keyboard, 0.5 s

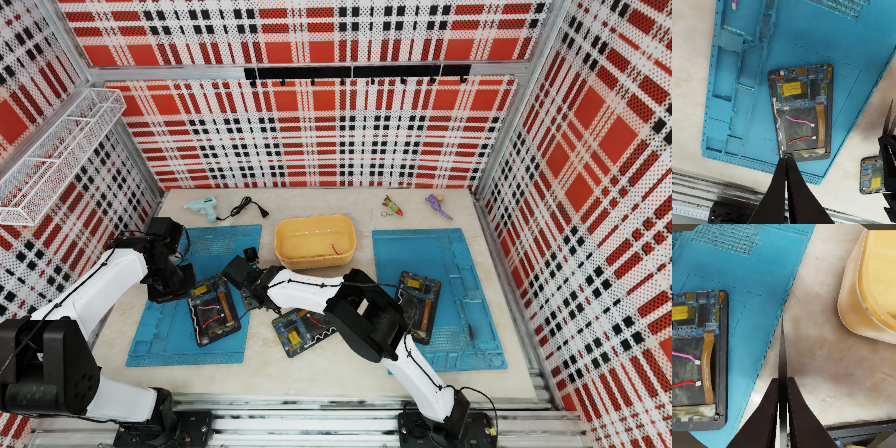R -217 826 460, -23 84 49, 92 3 38, 8. L -392 756 414, -6 99 15, 94 0 34, 0. Camera 873, -1 76 65, 100 2 0

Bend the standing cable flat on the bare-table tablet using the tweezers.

R> a5 f31 w3 e7 l2 x8
